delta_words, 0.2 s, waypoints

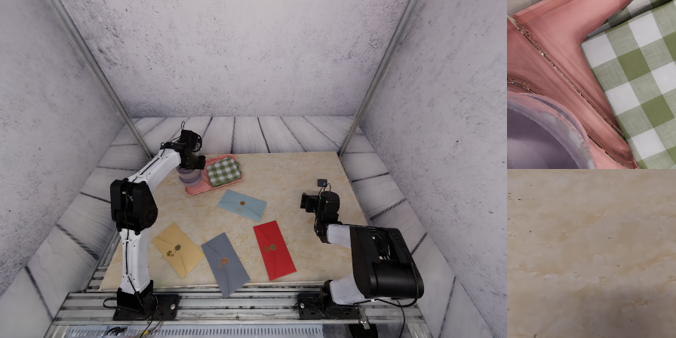R 268 703 457, 8 46 88, 100 -2 -8, 88. L -271 672 607, 3 88 47, 100 1 -7, 6. Camera 802, -1 75 66, 100 1 0

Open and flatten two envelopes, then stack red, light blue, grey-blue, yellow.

R right 0 L left 4 down 37 away 1 tipnear 2 ccw 1 close 6
